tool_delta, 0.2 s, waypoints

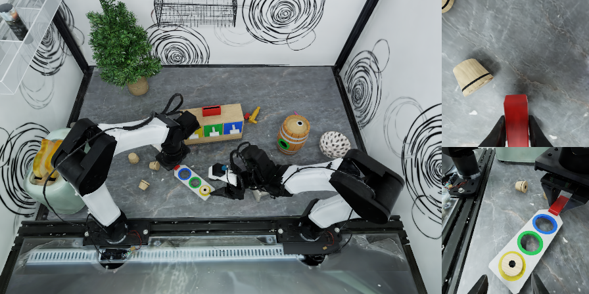R -12 811 330, -85 52 0, 1 2 100, 46. L -161 847 433, -10 99 6, 66 2 75, 23. Camera 881, 1 86 51, 100 -1 0

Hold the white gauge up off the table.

R507502498500502499501 L502502483497500500477
